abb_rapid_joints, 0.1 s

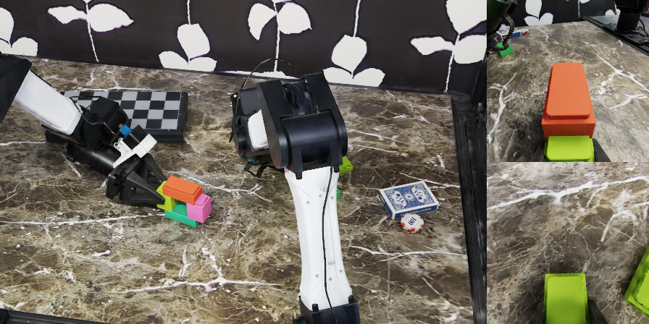R joints 25 120 68 -1 34 36, 475 -197 16, 68 -32 -66, -41 -91 1, 31. L joints -21 125 69 -21 74 77, 303 19 44, -28 -93 -25, -96 29 1, 31. Camera -565 -276 937, 73 12 -67, 16 -99 0
T_ROB_R: MoveAbsJ [25.3,119.8,68.1,-1.2,34.2,36.0], vmax, fine, tool0;
T_ROB_R: g_MoveTo 30.9;
T_ROB_L: MoveAbsJ [-20.7,125.1,68.9,-21.4,73.9,76.5], vmax, fine, tool0;
T_ROB_L: g_MoveTo 30.6;

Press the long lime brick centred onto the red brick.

T_ROB_R: MoveAbsJ [26.4,110.8,62.5,-0.6,30.0,29.2], vmax, fine, tool0;
T_ROB_R: g_MoveTo 0.0;
T_ROB_L: g_MoveTo 0.0;
